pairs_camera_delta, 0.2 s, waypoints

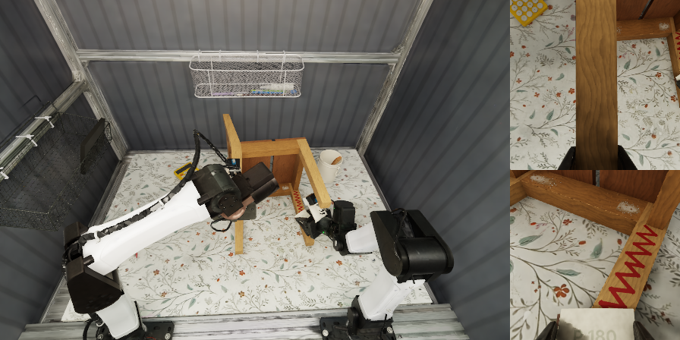R 182 172 890, -53 -16 83, 79 -43 43, 54. L -51 99 650, -3 17 98, 100 -2 4, 28. Camera 805, 2 -68 -73

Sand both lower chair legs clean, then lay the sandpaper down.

R: position x=+2 y=-14 z=+30 rotation rx=-2.9 ry=+1.9 rz=+0.2 grip=-4 | L: position x=+1 y=+2 z=+2 rotation rx=-0.4 ry=+0.1 rz=+0.0 grip=-9
